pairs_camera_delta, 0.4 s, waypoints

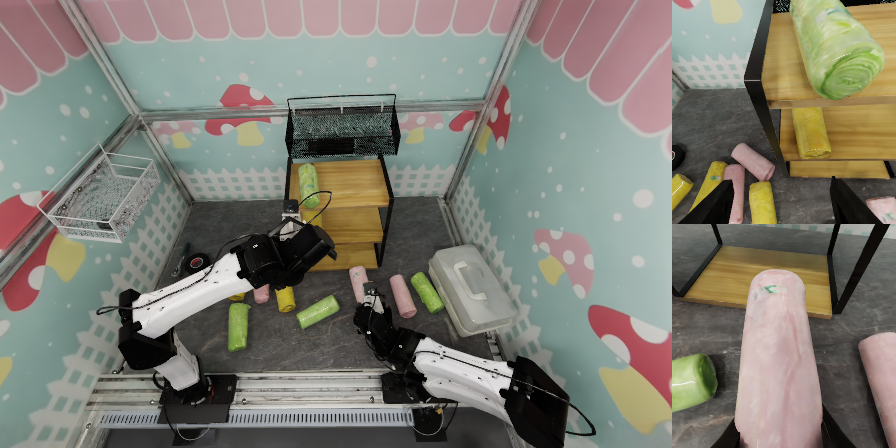R 93 244 850, -15 -29 95, 98 -17 11, 39. L -107 26 714, -9 -37 92, 100 -1 9, 68. Camera 893, -2 -64 -77

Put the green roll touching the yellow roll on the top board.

R: position x=+9 y=-43 z=+29 rotation rx=+10.5 ry=+2.5 rz=+5.4 grip=-39 | L: position x=-65 y=+99 z=+17 rotation rx=-7.4 ry=-5.2 rz=-2.7 grip=+1
